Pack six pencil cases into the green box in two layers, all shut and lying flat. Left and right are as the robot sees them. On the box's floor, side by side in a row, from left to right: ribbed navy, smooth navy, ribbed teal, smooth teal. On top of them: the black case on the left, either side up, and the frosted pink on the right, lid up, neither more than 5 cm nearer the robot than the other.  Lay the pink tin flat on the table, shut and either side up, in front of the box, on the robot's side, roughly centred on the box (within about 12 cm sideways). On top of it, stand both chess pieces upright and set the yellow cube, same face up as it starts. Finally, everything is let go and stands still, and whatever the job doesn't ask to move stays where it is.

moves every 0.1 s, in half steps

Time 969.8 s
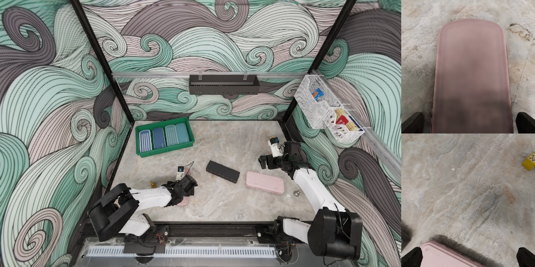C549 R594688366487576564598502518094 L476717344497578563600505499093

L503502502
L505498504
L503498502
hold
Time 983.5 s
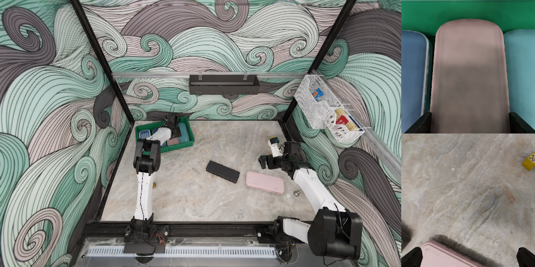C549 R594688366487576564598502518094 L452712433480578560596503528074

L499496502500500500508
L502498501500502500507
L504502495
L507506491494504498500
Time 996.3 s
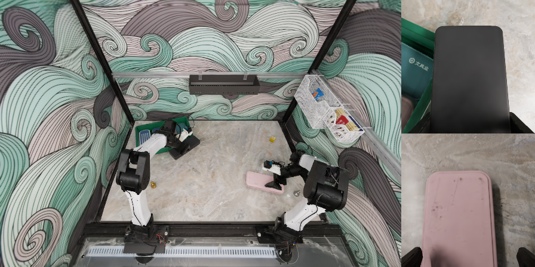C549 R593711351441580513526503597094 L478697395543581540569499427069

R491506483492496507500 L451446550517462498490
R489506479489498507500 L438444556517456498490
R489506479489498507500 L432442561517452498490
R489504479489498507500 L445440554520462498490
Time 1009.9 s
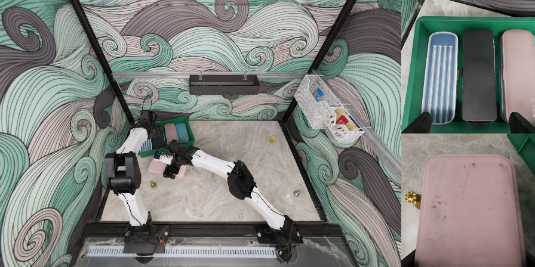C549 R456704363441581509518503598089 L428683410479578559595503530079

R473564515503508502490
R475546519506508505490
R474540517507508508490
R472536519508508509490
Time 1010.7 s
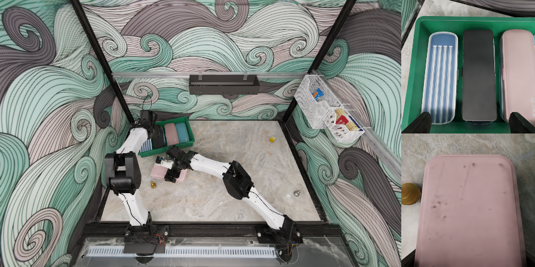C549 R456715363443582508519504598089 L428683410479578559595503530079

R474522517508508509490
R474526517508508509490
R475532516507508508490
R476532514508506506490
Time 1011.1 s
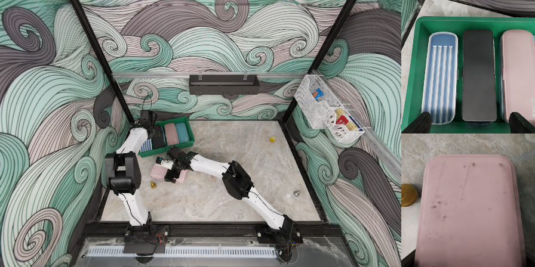C549 R455716363442581508519504598089 L428683410479578559595503530079

R476528514508506506490
R478520516508506506490
R476516514508506506490
R476514514509506507490
R476514514509506507490
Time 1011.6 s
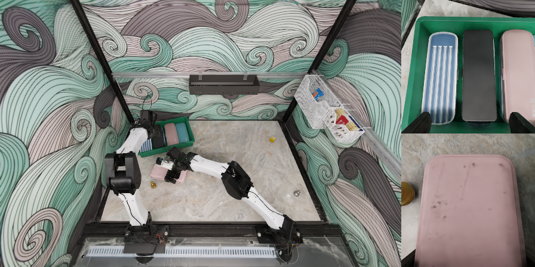C549 R455718363443581509520503598089 L428683410479578559595503530079

R476514514508506506490
R480512512505506507490
R483504509505504507490
R491500505
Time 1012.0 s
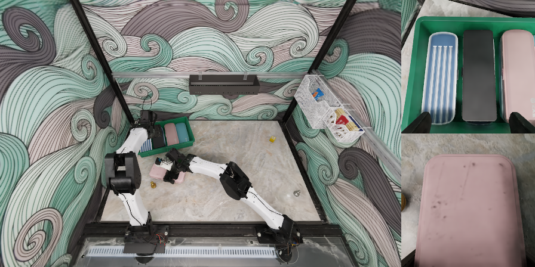C549 R453720364441580512521501598089 L428683410479578559595503530079

R496498505
R499498502
R499496502
hold
hold
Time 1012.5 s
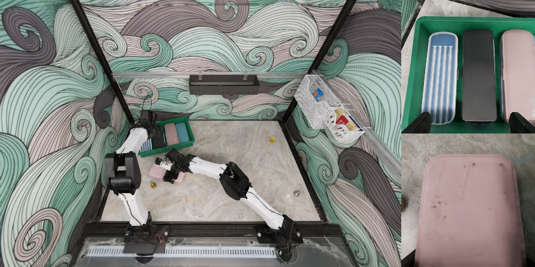C549 R453720365441579513522500598089 L428683410479578559595503530079

R500498500500500500514
R500498500500500500506
R500498500500500500506
hold
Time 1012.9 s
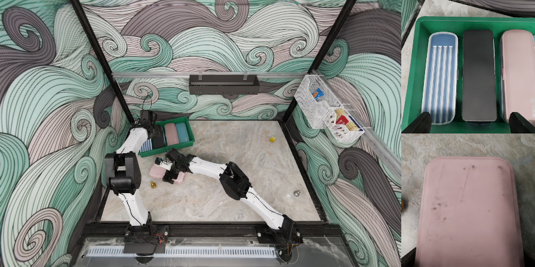C549 R452720365440579514522500598093 L428683410479578559595503530079

hold
hold
R502474497
R502446497
R504418495
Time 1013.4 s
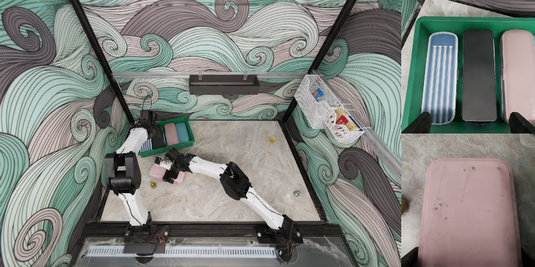C549 R452717365441579513522500598093 L428683410479578559595503530079

R504396498
R508390493
R538406504498510499500
R569430513497518498500
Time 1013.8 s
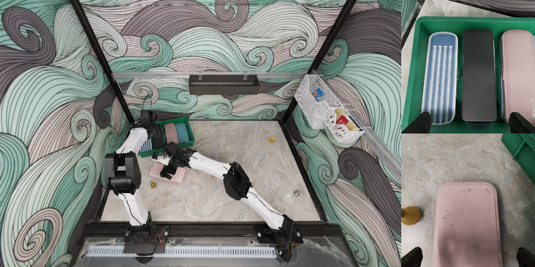C549 R453707365440579514523501597093 L428683410479578559595503530079

R592446521497526498500
R596442537502532501467
R592436551507536508467
R582434551508536509482
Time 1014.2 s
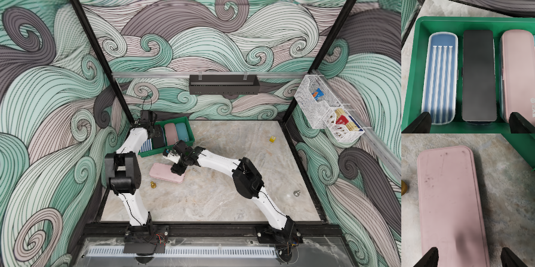C549 R467706367447583518535503594061 L428683410479578559595503530079

R580436547508534509500 L502504481500508500480
R580438544508534509500 L504510460499516502480
R582442541508534509500 L509512443500522500490
R583442540508534509500 L509494431506528499500
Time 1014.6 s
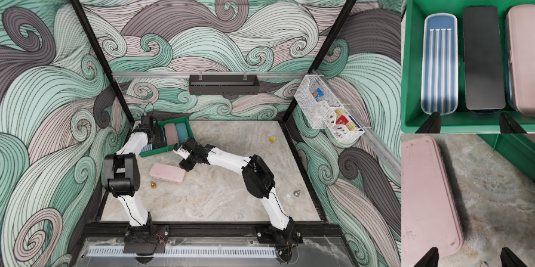C549 R481702372450582527551502586061 L429690403481581556597506525060

R582442541508534509500 L511476430511534499500
R585444541509534507500 L515476425514538498500
R559450531508524506500 L514476453512530497500
R563452529508524506500 L518484451510532497500
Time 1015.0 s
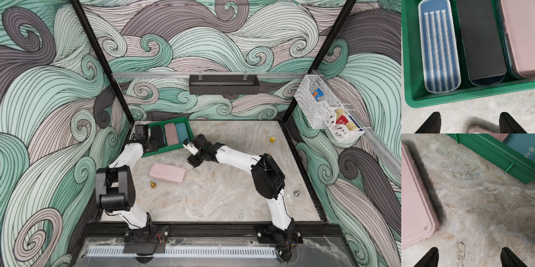C549 R492699377454581535563502578061 L429690391489580559599505512060

R568456530506526505500 L519490446510536497500
R585458528505530504500 L520500422507540498500
R566456526506524505500 L517490442508532496500
R569454529508526503500 L519488446510532497500
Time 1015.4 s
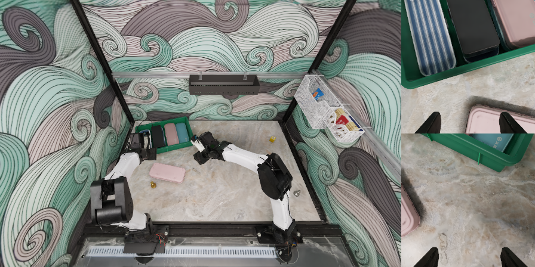C549 R502697381459582540572502569061 L430693380497580560600505498060

R572456528508526503500 L523492442510536497500
R586458529508530503500 L523504419505540497500
R595456531508534503500 L525504413505542497500
R601454536508536503500 L526506411505544497500
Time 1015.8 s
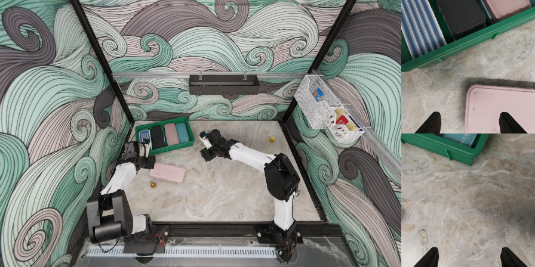C549 R514695384465581546581502559061 L431694369506579561599506484060

R595454534508534503500 L531512412504544495500
R593456530506534502500 L531514412502544494500
R587462525506530502500 L533514419502542494500
R580466517504528501500 L532512426502538494500
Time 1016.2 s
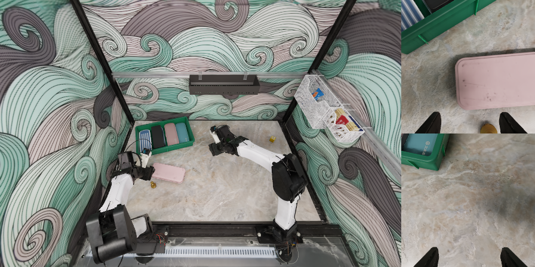C549 R526692390471580552589502546061 L432698356515579560595506469060

R570470511503524500500 L532510436502534494500
R550474504503518500500 L530504455501528493500
R543476500503514500500 L528506464501524493500
R541476499503512500500 L526510467501520493500
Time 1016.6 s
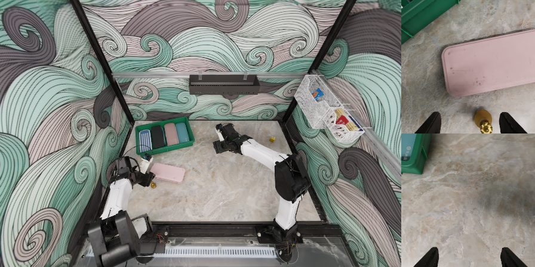C549 R532691392475580555592502539061 L433699351520579558591507460060

R543474500503512500500 L524512466501516493500
R543474500503512500500 L522508469502514491500
R538474497501512498500 L521504473502514491500
R536474496502510497500 L520504475502514491500
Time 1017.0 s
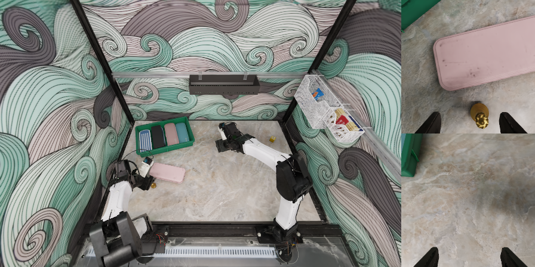C549 R535691393477580556594503535061 L433702348522579557589507456060

R536476496502510497500 L523506474502514491500
R535474497504510498500 L523506474502512491500
R530474498503508500500 L523500480502510491500
R525474494503506500500 L521496486502508491500
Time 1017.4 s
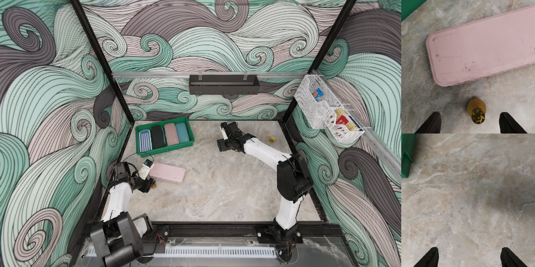C549 R538691394479580556595502533061 L434704345524580556588507453060

R519476492503504500500 L520492488503508490500
R516476492 L520494488503506490500
R516476492 L519494489502506491500
R516476492 L520494490502506491500
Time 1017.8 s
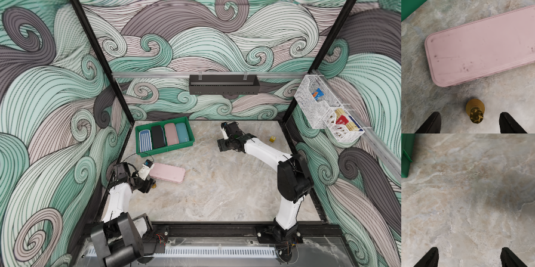C549 R538690393479580556595502532061 L434703345526579556587506451060

R515478494 L517494491502504491500
R512488497 L513498493501502493500
R508502496 L507500495
R504510498
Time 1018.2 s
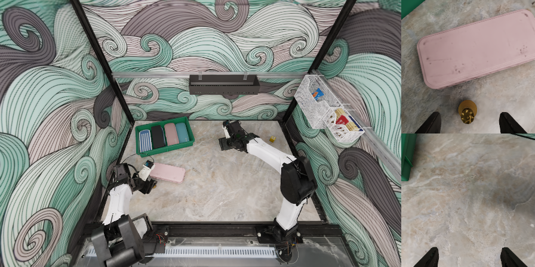C549 R540687393480579558595502531061 L436703344529578556587503450060

R502508497
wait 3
L497512508
L495524513499500502500
L495540513
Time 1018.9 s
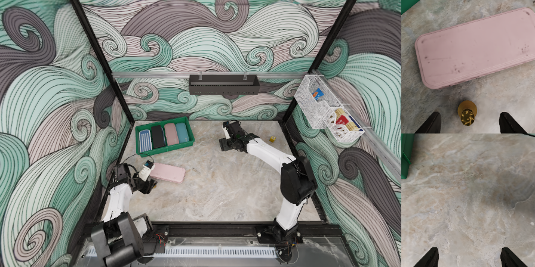C549 R540687393480580557595501531061 L436705344530578555587502450060

L494548511
L494532511505500504500
L493526512506500505500
L492522517508500506500
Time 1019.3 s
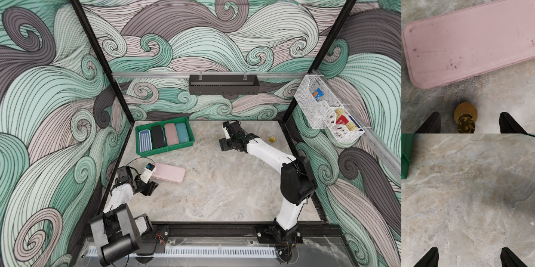C549 R540687393480580557595501531061 L436711344530578554587501450060

L492528514506500505500
L494522511503500505500
L493516509506500505500
L493512509506500505500
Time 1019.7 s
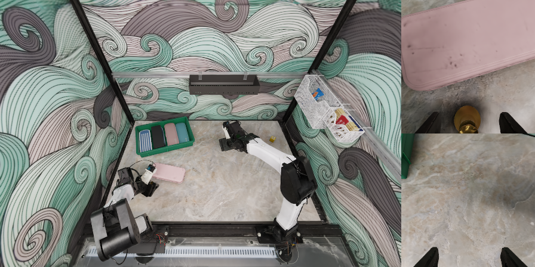C549 R540687393480580557595501531061 L436714344530578554587501450060

L493518505503500505500
L495518503
L493518502
L492514504
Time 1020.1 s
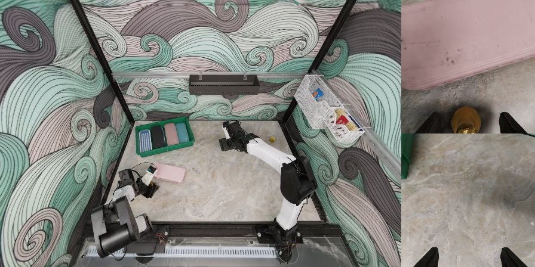C549 R540687393480580557595501531061 L436717344530578555587501450060

L493510505
L492504507
L492502507
L495504503
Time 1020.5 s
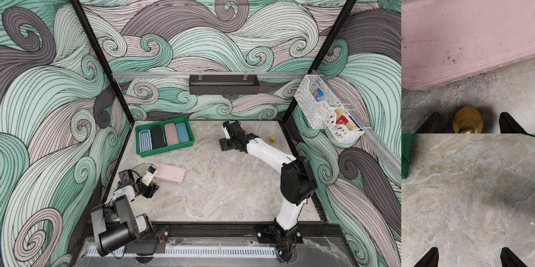C549 R540687393480580557595501531061 L436718344530578555587502450060

L495504503
L496502502
L496502502
hold
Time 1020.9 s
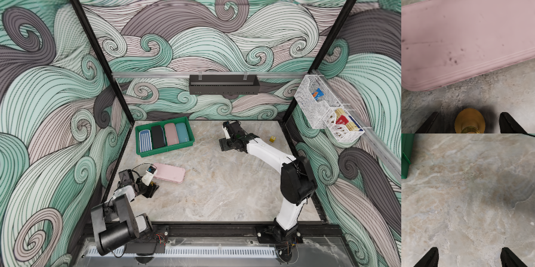C549 R540687393480580557595501531061 L436718344529578556586503450060

hold
hold
hold
hold
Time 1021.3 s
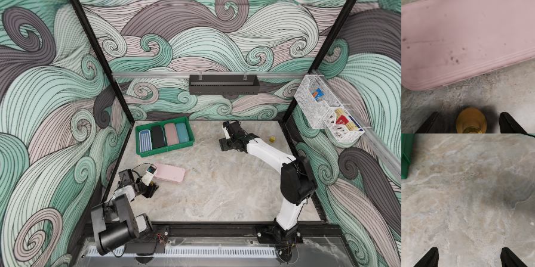C549 R540687393480580557595501531061 L435718345529578556587504450060

hold
hold
L501500498500500500460
L501500498501500498460
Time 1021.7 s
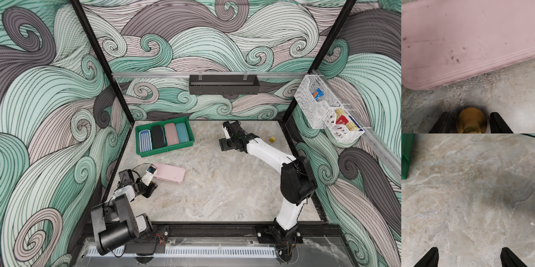C549 R540687393480579557595502531061 L435718344528578556587504450042

L501500498501500498460
L502500501501500498473
L502500501501500498473
L502500501501500498473
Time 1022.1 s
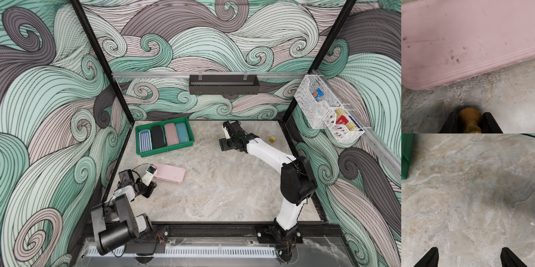C549 R540687393480579557595502531061 L435718345528578556587504450028

R528502509500510500500 L502470501
R556504519500520500500 L502440501
R555506517500518500500 L502438501
R565506518500524500500 L502424517501502498490
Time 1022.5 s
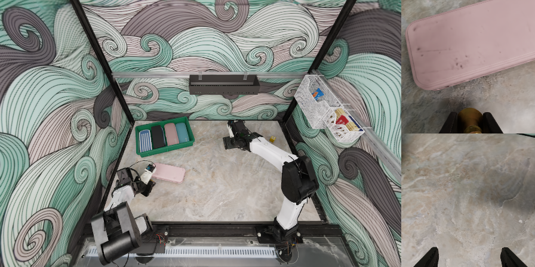C549 R548688395485580559597501523061 L435712345528577557587506450028

R568506520500526500500 L506426518
R578504523500530500500 L510418523495504496490
R561502520500524500500 L511432519
R564504519500524500500 L514448531
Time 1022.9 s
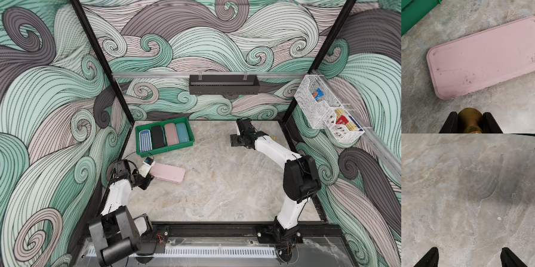C549 R559688399492580560599502511061 L435702349529577557585506448028

R567508522500526500500 L514460547495500496490
R577510525500530500500 L513456568494502498490
R561510520500524500500 L504462559
R563512524498526499500 L503480555
